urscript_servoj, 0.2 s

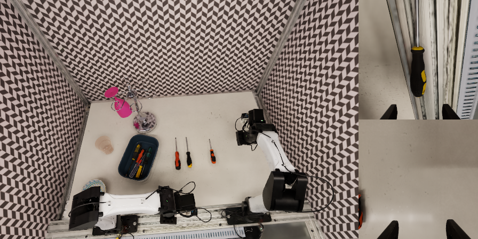R joints -7 85 65 -51 -3 -8, 327 -338 131, 34 0 -94, 1 -100 0, 50. L joints -85 89 60 -61 0 12, 26 51 74, -1 2 -100, -99 11 1, 49. Camera -93 -8 993, 55 -1 -84, -7 -100 -3
servoj([-0.1234, 1.4787, 1.1380, -0.8817, -0.0517, -0.1314]) # right
rq_move(115) # right
servoj([-1.4776, 1.5582, 1.0390, -1.0706, -0.0053, 0.2018]) # left
rq_move(118) # left

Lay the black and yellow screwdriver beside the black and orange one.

rq_move(114) # right
servoj([-1.4665, 1.5876, 0.9715, -0.9695, -0.0055, 0.2115]) # left
rq_move(114) # left
